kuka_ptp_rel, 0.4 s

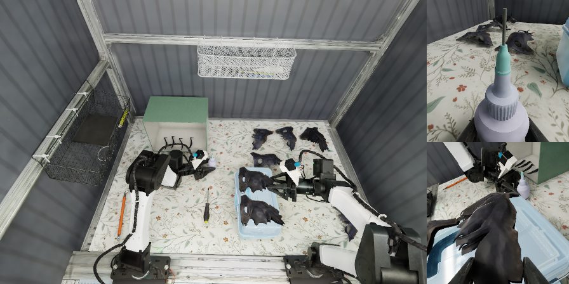R joints -7 72 36 -25 -64 -44, 256 -176 156, 29 88 -37, 89 -39 -23, 46. L joints -14 133 55 59 54 17, 423 59 28, 33 -92 -21, -94 -34 0, 43. Camera -114 58 877, 62 -1 -78, -1 -100 1

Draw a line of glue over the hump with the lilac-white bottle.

R: PTP_REL {A1 0.04, A2 -0.37, A3 5.06, A4 -8.23, A5 0.17, A6 0.21}
R: GRIP(34.8)
L: PTP_REL {A1 0.00, A2 -3.94, A3 -0.54, A4 -5.12, A5 -0.04, A6 0.16}
L: GRIP(37.6)
